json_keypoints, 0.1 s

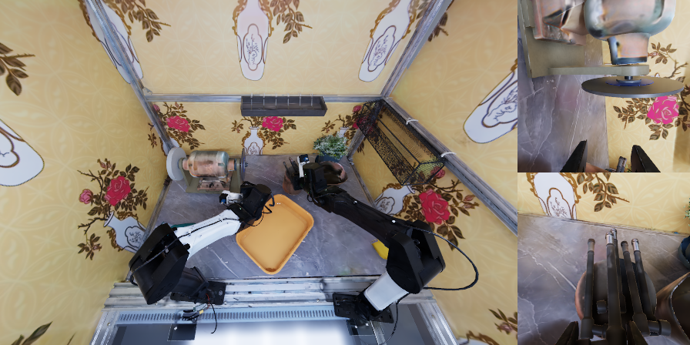R 461 -72 191, 83 20 -52, 26 -96 4, 36. L 379 162 184, 88 27 -39, 41 2 91, 32. Camera -45 74 796, 64 5 -77, 8 -100 0
{"right": {"points": [361.6, -95.8, 254.1, 453.5, -44.6, 190.0, 468.2, -98.7, 192.4]}, "left": {"points": [273.7, 128.8, 231.7, 389.6, 162.0, 208.2, 368.5, 161.2, 160.7]}}

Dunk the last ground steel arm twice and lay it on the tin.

{"right": {"points": [368.1, -87.3, 251.3, 466.6, -52.4, 191.6, 471.9, -71.7, 192.3]}, "left": {"points": [273.7, 128.8, 231.5, 389.6, 162.1, 208.2, 368.4, 161.3, 160.4]}}
